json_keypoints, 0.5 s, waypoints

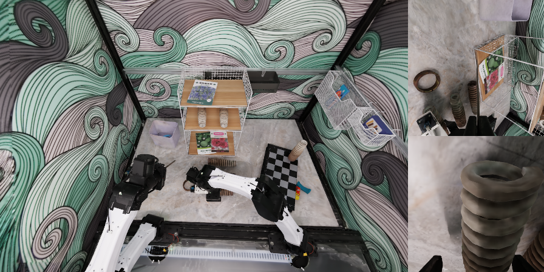R 202 38 42, 15 -24 -96, 99 4 14, 65. L 210 275 246, 70 -9 -71, 70 -9 70, 3. Camera -101 60 897, 61 7 -79, 8 -100 -2
{"right": {"points": [184.4, 66.4, 157.0, 160.1, 35.9, 35.8, 244.3, 39.5, 47.9]}, "left": {"points": [126.4, 285.7, 331.3, 218.1, 273.5, 254.1, 202.1, 275.5, 238.1]}}

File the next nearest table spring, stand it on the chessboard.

{"right": {"points": [191.1, 65.9, 141.1, 167.7, 36.3, 19.3, 252.6, 40.4, 32.3]}, "left": {"points": [127.5, 286.6, 331.0, 217.8, 273.5, 252.4, 203.7, 275.4, 238.4]}}
